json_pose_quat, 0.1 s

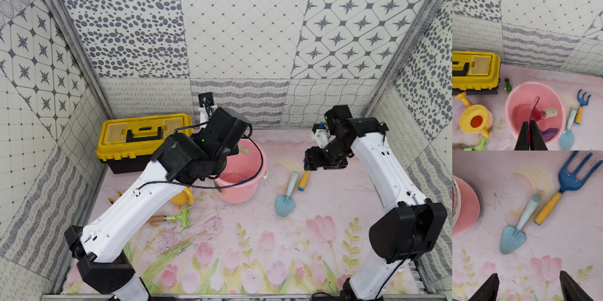R 375 -240 207, 22 14 -96, 14 -98 -11, 67. L 343 78 399, 85 -2 -52, 7 -98 16, 4. Camera -108 56 889, 63 0 -78, 0 -100 0
{"right": {"position": [0.375, -0.240, 0.207], "rotation": [0.063, -0.989, -0.061, -0.117], "gripper": 0.067}, "left": {"position": [0.343, 0.078, 0.399], "rotation": [0.051, 0.869, 0.071, 0.486], "gripper": 0.004}}

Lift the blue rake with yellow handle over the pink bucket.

{"right": {"position": [0.410, -0.291, 0.154], "rotation": [0.026, -0.992, 0.115, -0.042], "gripper": 0.068}, "left": {"position": [0.341, 0.084, 0.379], "rotation": [-0.055, 0.851, 0.098, 0.513], "gripper": 0.000}}
